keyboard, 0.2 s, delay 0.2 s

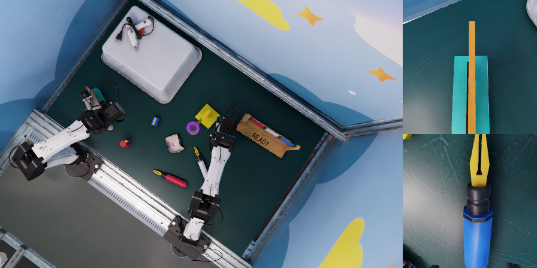R 83 1401 50, 0 100 -3, 100 0 0, 49. L -445 1344 220, -34 76 56, 87 3 49, 4. Camera 1471, 0 100 7, 100 0 0

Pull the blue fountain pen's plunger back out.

L> x4
